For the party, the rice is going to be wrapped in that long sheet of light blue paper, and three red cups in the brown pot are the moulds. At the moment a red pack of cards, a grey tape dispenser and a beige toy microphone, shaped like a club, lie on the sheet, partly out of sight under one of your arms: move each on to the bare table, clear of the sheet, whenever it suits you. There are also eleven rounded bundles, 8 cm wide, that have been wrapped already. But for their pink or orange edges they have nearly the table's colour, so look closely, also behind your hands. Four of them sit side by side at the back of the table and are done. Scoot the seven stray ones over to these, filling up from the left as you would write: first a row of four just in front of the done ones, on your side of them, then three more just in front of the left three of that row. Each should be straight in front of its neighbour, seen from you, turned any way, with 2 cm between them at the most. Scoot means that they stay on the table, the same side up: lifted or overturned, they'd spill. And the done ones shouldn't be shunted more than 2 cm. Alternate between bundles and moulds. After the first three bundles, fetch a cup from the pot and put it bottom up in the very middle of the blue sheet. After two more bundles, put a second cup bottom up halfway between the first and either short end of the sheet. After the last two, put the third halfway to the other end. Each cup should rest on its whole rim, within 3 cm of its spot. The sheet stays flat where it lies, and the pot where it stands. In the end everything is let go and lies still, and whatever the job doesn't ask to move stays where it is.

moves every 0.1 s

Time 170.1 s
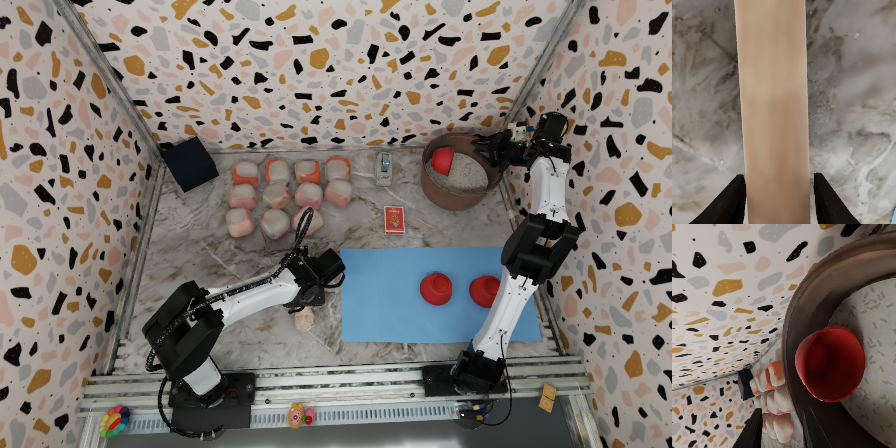C560 R599696425440549563540587470027 L482735328492597521599506509044

L505509503503501494500
L504508503502501495500
L503507503502500495500
L502507503501500496500
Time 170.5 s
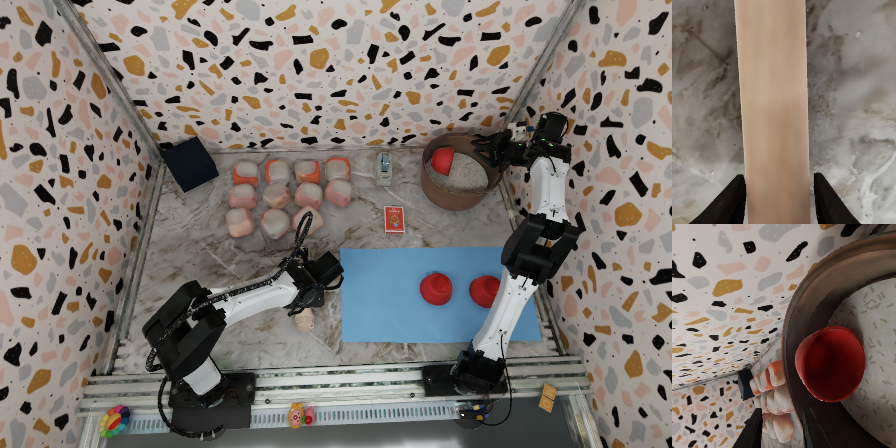C560 R599696425440549563540587470027 L482738329494597523600504509044

L502509502501500496500
L502509501500500497500
L501508500500501497500
L502505500
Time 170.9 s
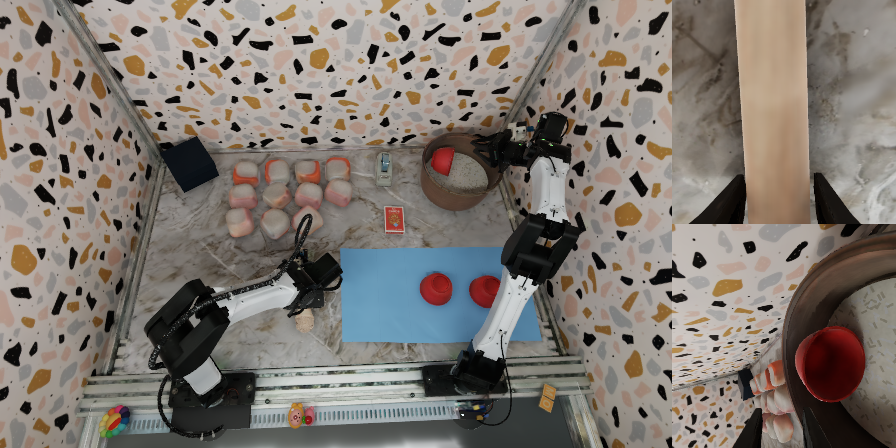C560 R599696425440549563540587470027 L482741329495597523600503509044

L502503500
L502501501
L502501500
hold
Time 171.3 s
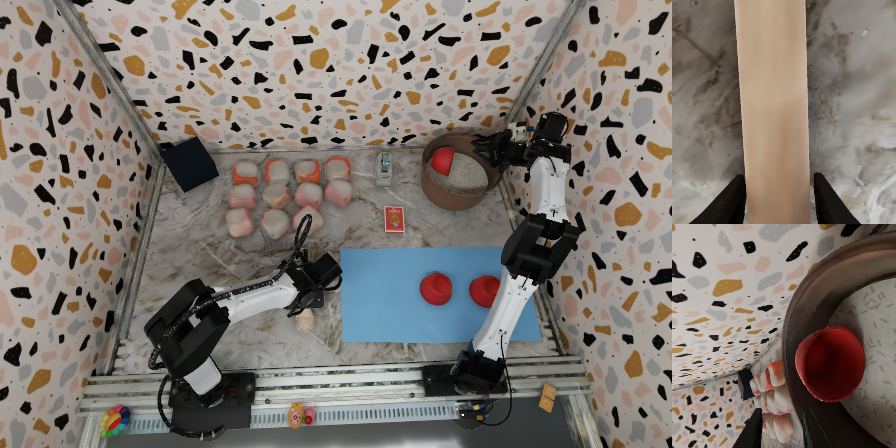C560 R599696425440549563540587470027 L482741329496597523600503508044

hold
hold
hold
L501498501
